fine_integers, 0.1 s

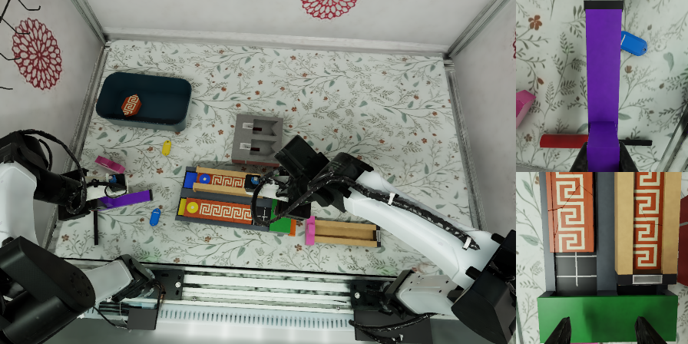R 201 -19 115, 1 35 -94, 100 -8 -1, 55. L 177 408 103, 5 -20 -98, -96 -27 1, 20. Camera 25 37 800, 34 0 -94, 5 -100 2
20084,-1936,11537,-21033,-19461,-3669,5458,17729,40787,10294,23957,-18072,2430,1983

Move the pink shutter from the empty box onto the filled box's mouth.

18488,-3968,12198,-20209,-19228,-4687,4810,17705,40774,10295,23949,-18065,2421,394
